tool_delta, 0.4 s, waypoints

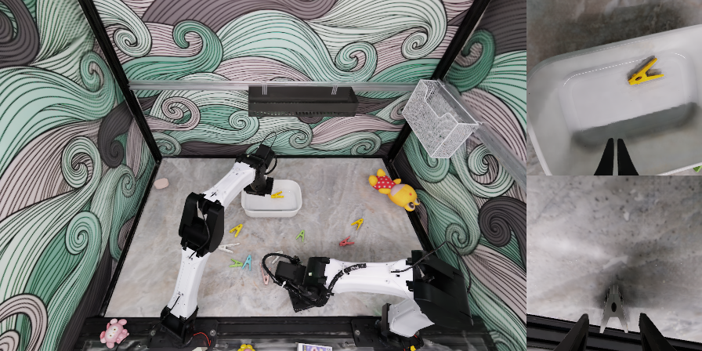R 134 845 201, 0 100 0, 96 0 27, 46. L 1 774 575, 14 95 28, 97 -8 -22, 5. Camera 872, 1 76 65, 100 -1 0

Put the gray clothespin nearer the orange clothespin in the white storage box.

R498504521496498499499 L466481470498500514510
